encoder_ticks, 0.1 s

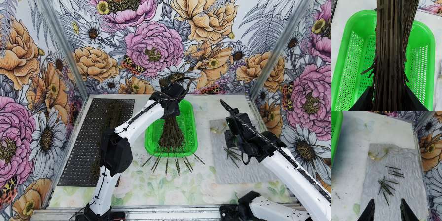R joints 24 59 61 -57 30 12, 262 -277 236, 66 -25 -71, -5 -96 29, 37. L joints -40 125 124 -60 -17 -43, 437 -1 188, 55 -8 -83, 8 -99 15, 46. Camera -134 60 865, 65 -5 -76, -6 -100 2
2326,2718,2740,1399,2389,2180,37,1588,3468,3455,1362,1854,1556,46

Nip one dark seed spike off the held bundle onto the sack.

2326,2718,2740,1399,2389,2180,38,1597,3379,3375,1393,1781,1437,2
